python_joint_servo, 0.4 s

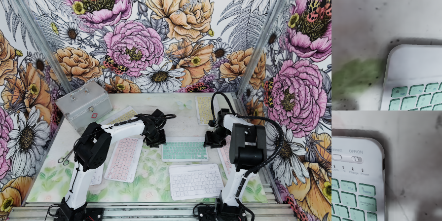R joints -7 108 68 -52 -17 -7, 325 -298 27, 1 29 -96, -2 -96 -29, 39. L joints -41 127 96 -43 13 -51, 336 -44 26, 5 -33 -94, 12 -93 34, 41. Camera -147 -66 877, 65 0 -76, -1 -100 0
right.servo_j([-0.131, 1.885, 1.192, -0.899, -0.304, -0.119])
right.gripper.move(0.039)
left.servo_j([-0.724, 2.215, 1.668, -0.745, 0.219, -0.895])
left.gripper.move(0.041)

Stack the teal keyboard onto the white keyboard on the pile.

right.servo_j([-0.127, 1.916, 1.184, -0.902, -0.349, -0.136])
right.gripper.move(0.040)
left.servo_j([-0.733, 2.222, 1.647, -0.740, 0.230, -0.887])
left.gripper.move(0.040)
